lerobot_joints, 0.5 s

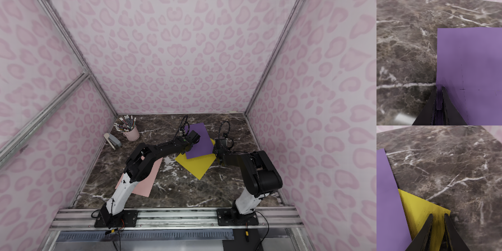R joints 9 100 39 15 20 21, 399 -294 15, 69 -23 -69, -32 -95 -1, 18. L joints -47 138 106 -32 -36 -50, 448 -27 16, 66 14 -74, 22 -98 0, 8. Camera -47 -60 802, 64 0 -77, -1 -100 0
{"right_j1.pos": 9.4, "right_j2.pos": 100.4, "right_j3.pos": 38.6, "right_j4.pos": 15.0, "right_j5.pos": 20.5, "right_j6.pos": 21.0, "right_grip.pos": 20, "left_j1.pos": -47.3, "left_j2.pos": 138.1, "left_j3.pos": 105.7, "left_j4.pos": -31.6, "left_j5.pos": -35.8, "left_j6.pos": -50.4, "left_grip.pos": 10}

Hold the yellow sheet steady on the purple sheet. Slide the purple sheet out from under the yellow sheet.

{"right_j1.pos": 9.4, "right_j2.pos": 100.7, "right_j3.pos": 38.7, "right_j4.pos": 13.3, "right_j5.pos": 20.4, "right_j6.pos": 21.1, "right_grip.pos": 19, "left_j1.pos": -47.5, "left_j2.pos": 136.3, "left_j3.pos": 107.4, "left_j4.pos": -32.3, "left_j5.pos": -37.0, "left_j6.pos": -50.6, "left_grip.pos": 2}
